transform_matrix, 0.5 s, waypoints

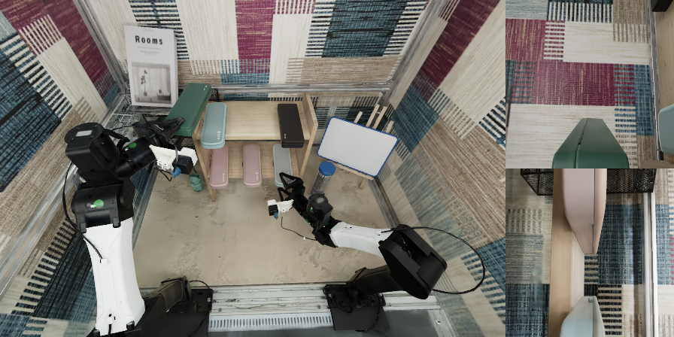R 353 -61 223, 84 54 -3, 2 2 100, 92. L 291 221 568, 76 -65 -1, -2 0 -100, 26. Camera -106 58 904, 62 -1 -79, -3 -100 -1
right matrix: -0.542 0.023 0.840 0.353 0.841 0.018 0.541 -0.061 -0.003 1.000 -0.029 0.223; gripper: 0.092
left matrix: -0.645 -0.019 0.764 0.291 -0.764 -0.005 -0.645 0.221 0.016 -1.000 -0.011 0.568; gripper: 0.026

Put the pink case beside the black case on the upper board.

right matrix: -0.565 0.013 0.825 0.305 0.825 0.020 0.565 0.008 -0.009 1.000 -0.022 0.237
left matrix: -0.645 -0.020 0.764 0.290 -0.764 -0.005 -0.646 0.221 0.016 -1.000 -0.012 0.567; gripper: 0.000
